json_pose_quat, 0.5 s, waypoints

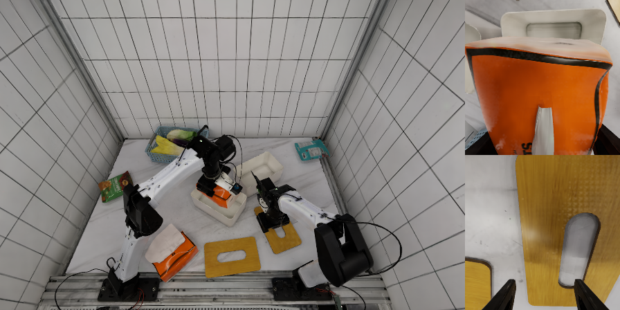R 212 -215 43, 0 0 -100, 34 -94 0, 61. L 322 1 173, 10 -8 -99, -83 55 -13, 80. Camera -131 -63 885, 65 0 -76, 0 -100 0
{"right": {"position": [0.212, -0.215, 0.043], "rotation": [0.001, 0.985, 0.174, 0.001], "gripper": 0.061}, "left": {"position": [0.322, 0.001, 0.173], "rotation": [0.027, -0.473, 0.879, -0.058], "gripper": 0.080}}

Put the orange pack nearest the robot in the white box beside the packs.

{"right": {"position": [0.208, -0.216, 0.044], "rotation": [0.002, 0.985, 0.173, -0.008], "gripper": 0.060}, "left": {"position": [0.323, -0.001, 0.178], "rotation": [0.024, -0.475, 0.877, -0.069], "gripper": 0.075}}
